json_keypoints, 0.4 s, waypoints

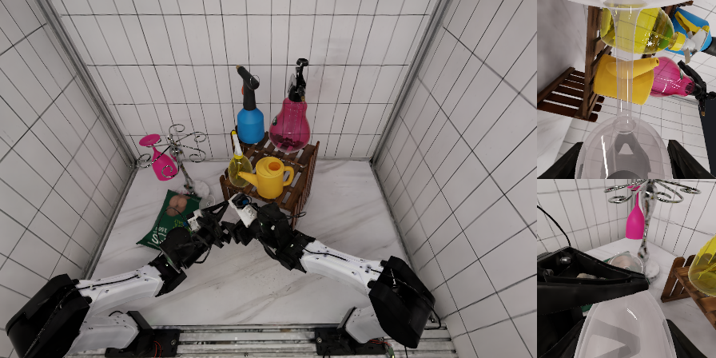R 294 42 223, 59 76 -29, 79 -62 0, 66. L 306 55 218, 79 -61 -2, 19 22 96, 72. Camera -126 -59 887, 65 -1 -76, -1 -100 0
{"right": {"points": [223.8, -49.1, 257.0, 260.6, 68.0, 222.8, 328.2, 15.2, 222.6]}, "left": {"points": [211.5, 128.2, 219.4, 315.0, 64.8, 261.6, 297.7, 44.7, 173.4]}}

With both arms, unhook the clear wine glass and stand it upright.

{"right": {"points": [223.5, -49.0, 256.8, 267.5, 62.8, 223.3, 321.0, 21.1, 223.2]}, "left": {"points": [211.4, 128.2, 219.4, 316.8, 66.8, 271.3, 295.8, 42.8, 163.2]}}
